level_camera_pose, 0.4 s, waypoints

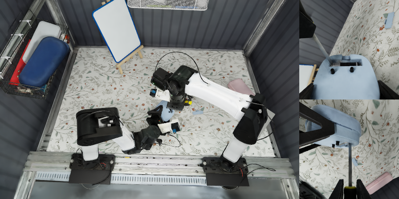R 132 709 399, 16 96 24, 27 -28 92, 17. L 76 788 379, 47 20 86, 41 81 -42, 88. Camera 885, 1 86 51, 100 -1 0
R533677350516596524527472592017 L519697345547520586541581458088

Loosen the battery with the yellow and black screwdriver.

R534677349516596524527472592000 L519696345548518586543580459047
